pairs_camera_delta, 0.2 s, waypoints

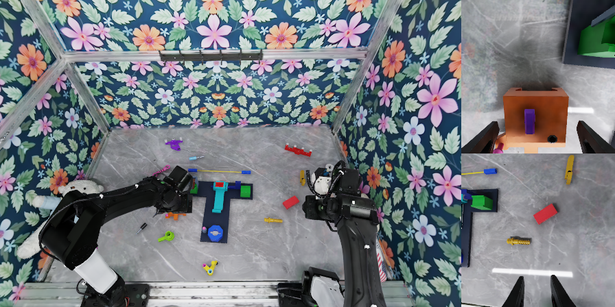R 247 170 757, -17 19 97, 98 12 15, 27. L -202 207 922, 0 40 92, 100 -3 1, 82. Camera 883, -1 -62 -78

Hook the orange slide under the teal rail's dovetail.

R: position x=+0 y=+0 z=+0 rotation rx=+0.0 ry=+0.0 rz=-0.1 grip=-1 | L: position x=-1 y=+0 z=+7 rotation rx=+0.3 ry=+0.6 rz=-0.3
